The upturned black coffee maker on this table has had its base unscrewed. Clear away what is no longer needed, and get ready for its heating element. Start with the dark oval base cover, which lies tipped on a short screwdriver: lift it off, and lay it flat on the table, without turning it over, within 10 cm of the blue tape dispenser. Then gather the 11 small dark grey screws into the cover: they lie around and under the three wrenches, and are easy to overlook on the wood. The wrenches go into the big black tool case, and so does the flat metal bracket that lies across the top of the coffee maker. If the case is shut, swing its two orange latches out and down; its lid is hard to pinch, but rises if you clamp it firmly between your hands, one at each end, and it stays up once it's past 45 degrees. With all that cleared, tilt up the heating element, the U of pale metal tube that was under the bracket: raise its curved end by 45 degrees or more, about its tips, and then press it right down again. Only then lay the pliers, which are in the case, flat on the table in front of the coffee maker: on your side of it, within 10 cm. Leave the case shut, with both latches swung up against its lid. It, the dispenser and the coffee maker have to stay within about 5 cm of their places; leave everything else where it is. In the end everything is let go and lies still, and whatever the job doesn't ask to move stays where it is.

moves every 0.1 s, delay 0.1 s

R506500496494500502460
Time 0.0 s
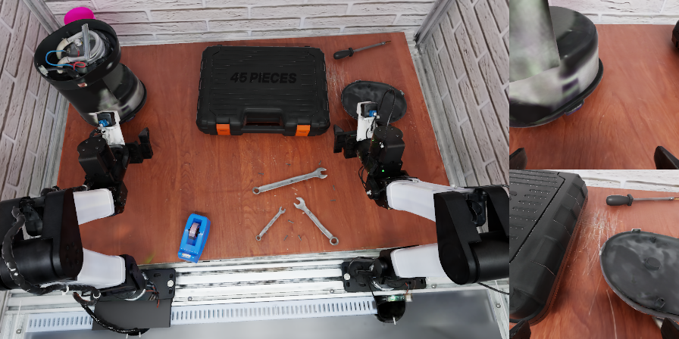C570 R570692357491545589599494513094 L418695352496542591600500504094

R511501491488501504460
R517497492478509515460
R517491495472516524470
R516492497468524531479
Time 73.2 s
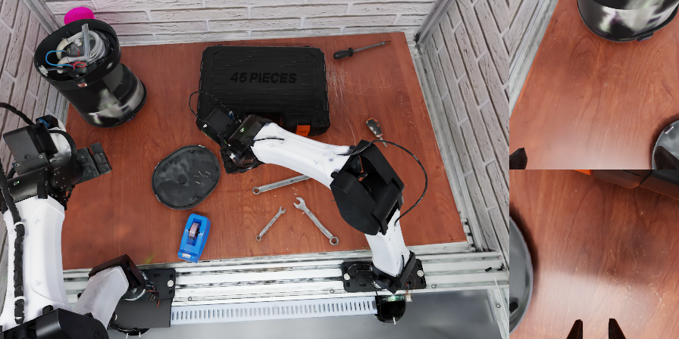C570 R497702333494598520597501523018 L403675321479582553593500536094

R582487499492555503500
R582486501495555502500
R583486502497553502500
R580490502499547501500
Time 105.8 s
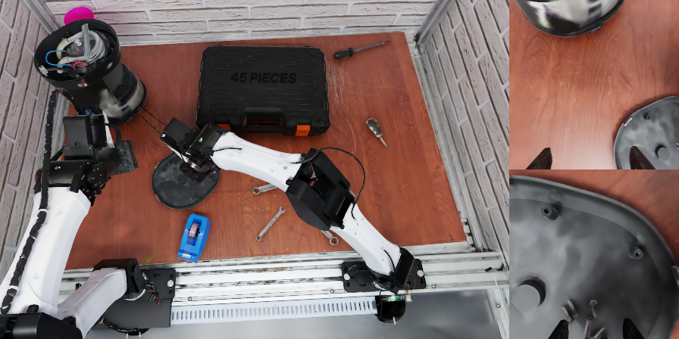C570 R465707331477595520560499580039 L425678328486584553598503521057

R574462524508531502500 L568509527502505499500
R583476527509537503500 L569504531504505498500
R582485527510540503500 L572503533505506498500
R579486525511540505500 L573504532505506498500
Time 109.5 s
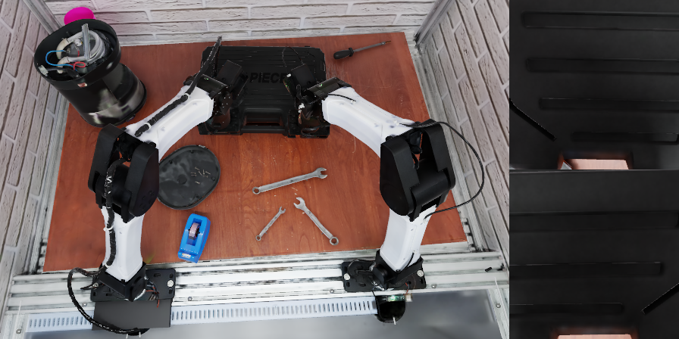C570 R538701355501598519600499497055 L480701356498598520600502499057

R500498502 L503502496498503499500
R500497502 L503502496498503498500
R499497501 L503501496498503498500
R499497501 L503502496498503498500
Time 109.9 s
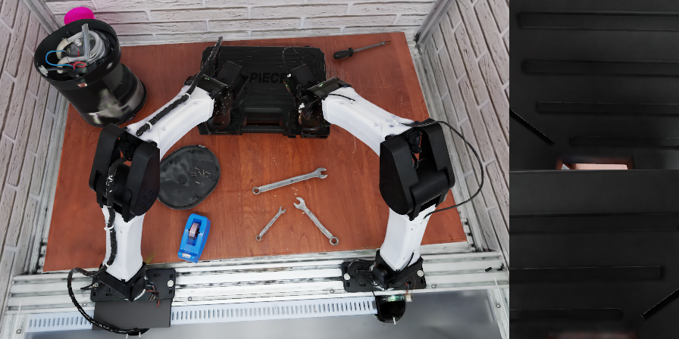C570 R538702355501598518600499497055 L481701356498598520600502499057

R499497501 L502501496498502499500
R499497501 L501501497
R499497501 L500501497
R500498500 L500501498
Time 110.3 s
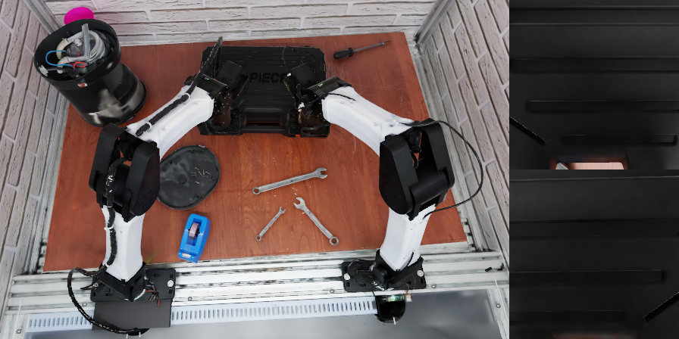C570 R537701356501598519600500497055 L481701355500598519600501497057

L499501498
L499501498
hold
hold
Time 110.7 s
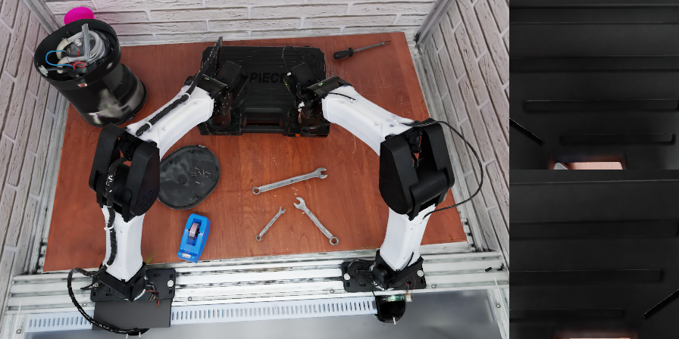C570 R537701356501598519600500497055 L481701355500598518600501496057

hold
hold
R500500501499500500460 L500501500500500500460
R500500501500500500460 L500501500500500500460
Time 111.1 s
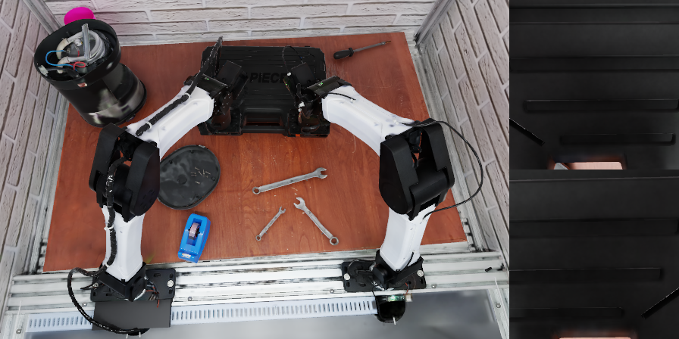C570 R538701356501598518600500497047 L481701355500598518600501496048

R500500501500500500462 L500501500500500500461
R500500501500500500461 L500501499500500500462
R500500501500500500461 L500501499500500500462
hold
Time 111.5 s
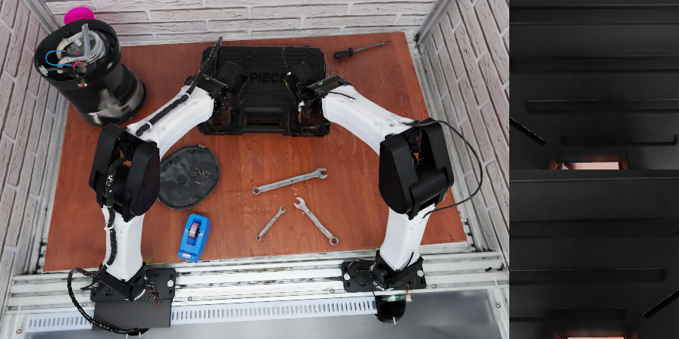C570 R538701356501598518600500497040 L481701355500598518600501497040

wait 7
R499499505507501500490 L501500503506500499490
R498498509513501500490 L503498507512500499490
R498497508521501499490 L504497508520499498490
R498496509529502499490 L505495510526499497490
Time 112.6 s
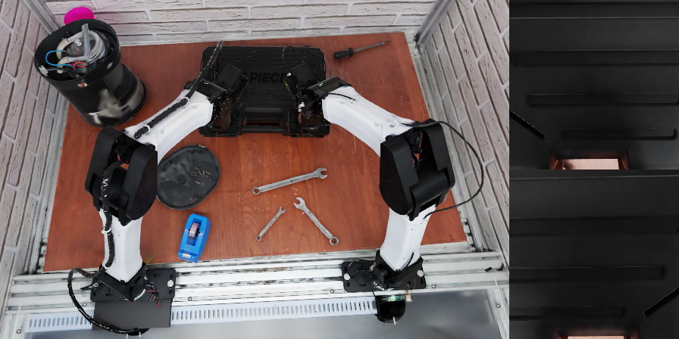C570 R538701355501598521600500497040 L481701355500597524600501497040

R498495509535503500490 L505494509532498496490
R498493508539503500490 L505492509536498496490
R498492507541504500490 L505491508538498495490
R498490505542504501490 L505489508539497494490
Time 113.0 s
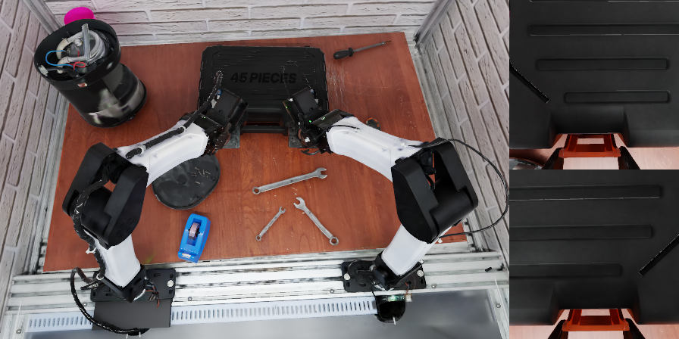C570 R537702353501588547600500497040 L481703353500586550600502497040

R498490504542504501490 L504489507538497494490
R498489502541504502490 L504488505538497494490
R499491501537504502490 L503491503533498494490
R500493499532503502490 L502493501529498495490
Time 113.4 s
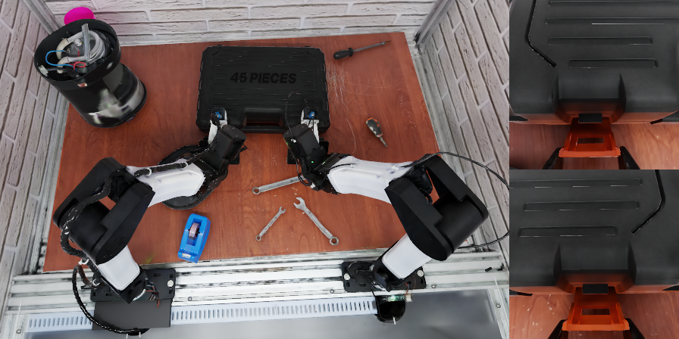C570 R537704350502567574600500497040 L481705350501564577600502497040

R503498499524502500490 L502499501521500498490
R504503496516500498490 L502505499514501500490
R504501497510500498490 L502503499508501500490
R504500497506500499490 L502502500504501500490
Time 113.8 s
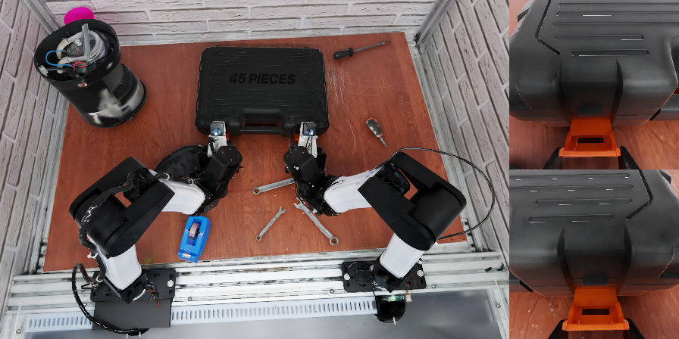C570 R537706349502550587600500497040 L480707349501548588600502498040

R504500496503500499490 L502502499
R505500496 L502501499
R505499496 L502501499
R505499496 L502501499
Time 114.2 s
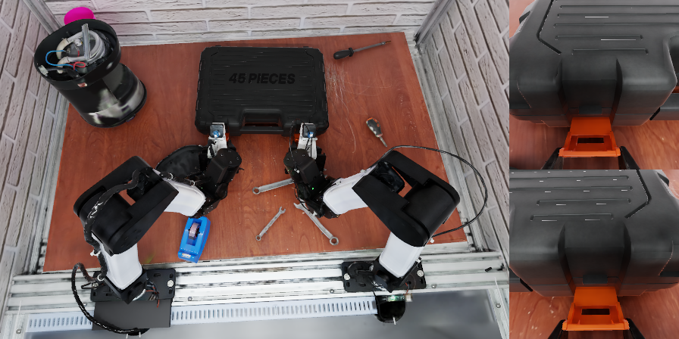C570 R536706349502547588600500498040 L480707350501546589600502498040

R504499496 L502501499
R504499496 L502501500
R504499497
R504499497
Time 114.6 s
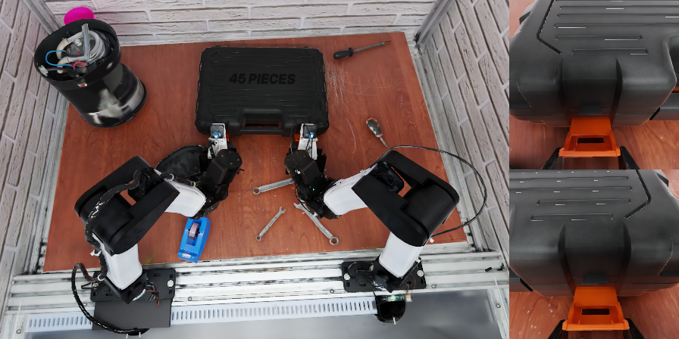C570 R537706349502547588600500498040 L480707349501546589600502498040

R504499497501501499536 L501501500500501501514
R504499497501501499536 L501501501500501501511
R503499497500501499531 L501501501500501501511
R501498499 L501497502
R500496501 L501493503502498498500
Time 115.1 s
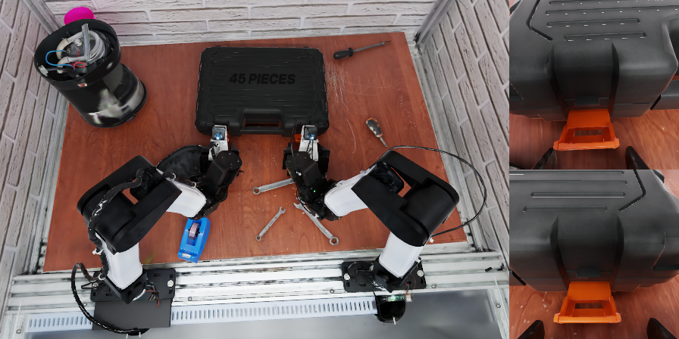C570 R538707348503547588600498498074 L481709348502548588600505495050

R500497501 L501493503502498497500
R499497501 L501493503502498497500
R499497500 L501493503502498498500
R499497501 L501493503502498498500
R500496489499500500500 L499490492501498499500
R502496476498500498500 L497488482501498500500
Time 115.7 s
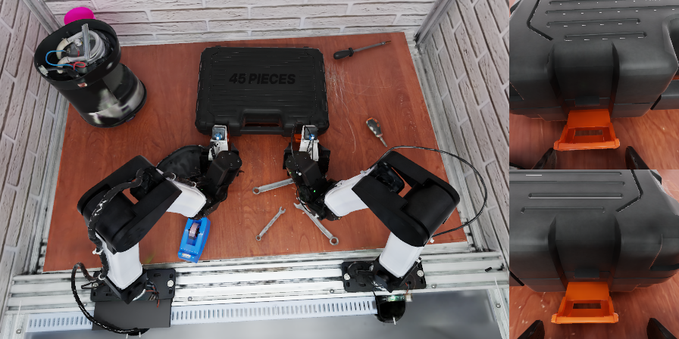C570 R538707348504547588600498497074 L480709348501548588600505496050

R502487462495499506500 L505479464498499495500
R502481453493497514500 L514475450495500490500
R508477478490498530500 L534474471489500476500
R511482505486498541500 L547477497484499465500
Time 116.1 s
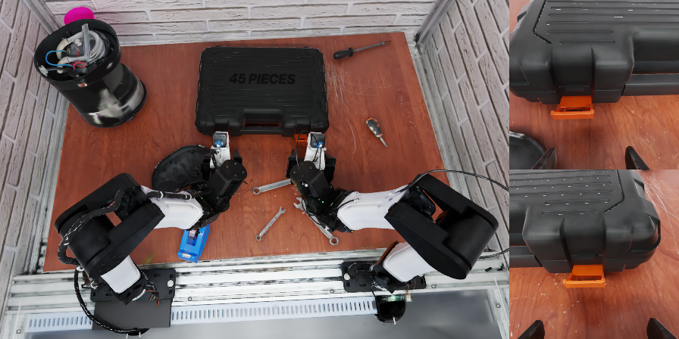C570 R539698339498548588600507499074 L486700339507547588600496494050

R516492523481499546500 L551485519479497459500
R512497525479497547500 L555488524476498456500
R502488527480495550500 L554494523473498456500
R499480530482496552500 L555498521471499457500
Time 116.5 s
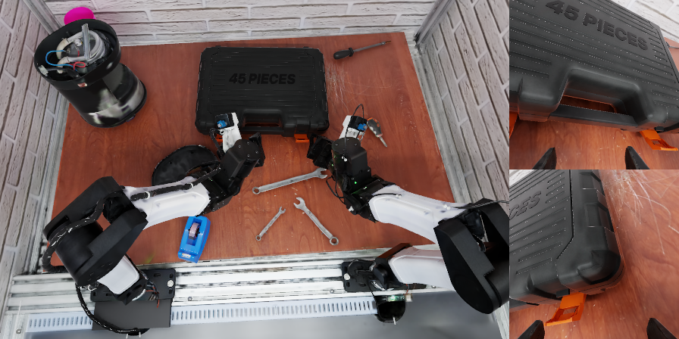C570 R552693347485555582587546485074 L502689346525550583589454500050

R503480538484497548500 L555500526473499461500
R507488544484498544500 L553501530475498465500
R502506536487497530500 L536513527482499478500
R497516526491497518500 L518522521488499488500
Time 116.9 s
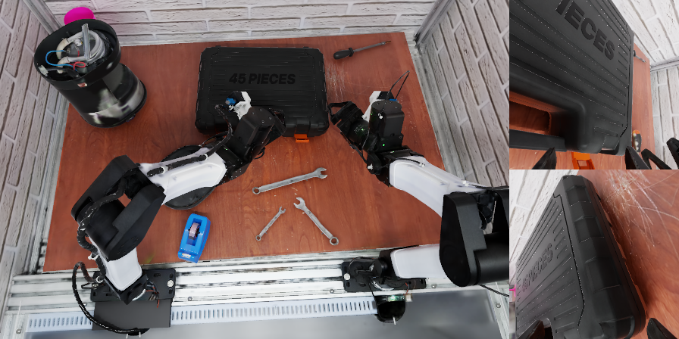C570 R560686363467554577559576472074 L518685358543552574564425515050

R489515510495495509500 L505523509492500496500
R488507506498495506500 L502516504495501498500
R491497506502496504500 L504506502497501498500
R492494507503496503500 L504501502
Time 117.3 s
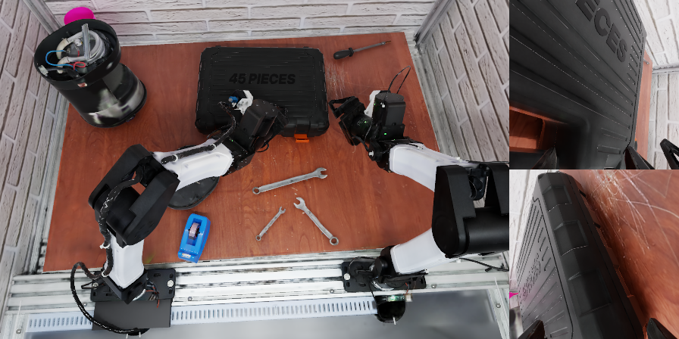C570 R561691366462558572552578465074 L520691362544555571559423522050

R493495506502496503500 L504502502
R493496506502496503500 L503503501
R494497505502497502500 L502505501
R495499502 L501505500
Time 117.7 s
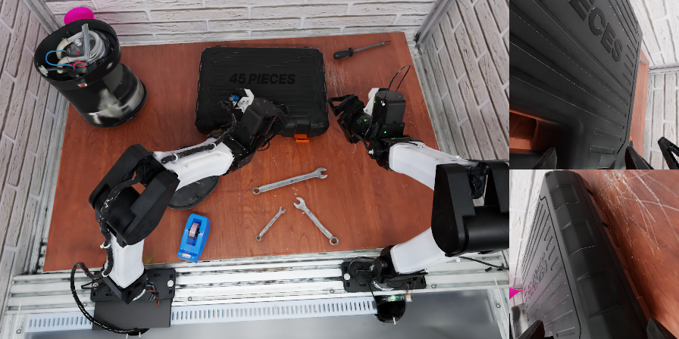C570 R559690368460556572551580467074 L521690362546554571558422522050

R498500501 L500504500
hold
hold
hold
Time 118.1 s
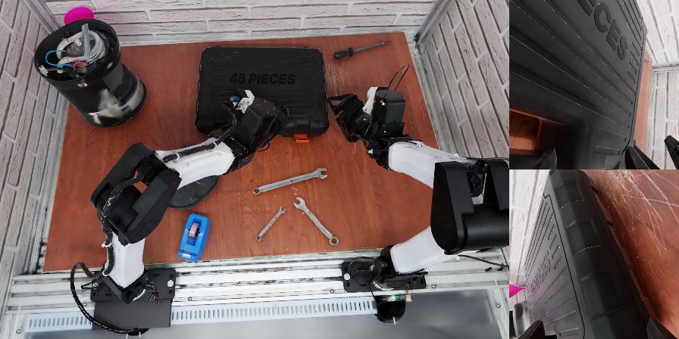C570 R559690368458555572550580468074 L521691362546555570558422523050

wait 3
R499503504 L501504504500501500492
R498506508 L503508507501501500492
R497508509 L504510509501501500495
R495508508 L505510508
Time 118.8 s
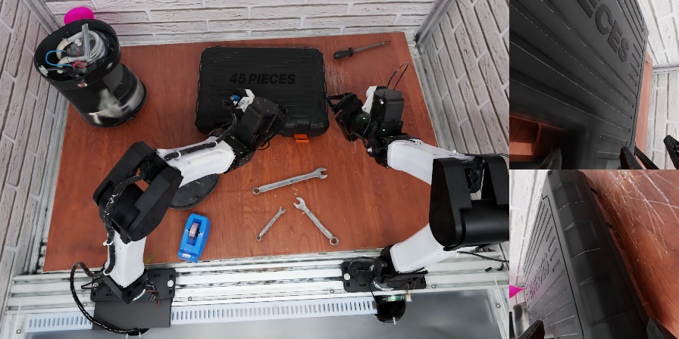C570 R558691369458555572550580468074 L521693364546555570558422524043

R494505505 L507504506
R493502504 L509499505
R494500503 L509496504503501499500
R495499502 L509496502
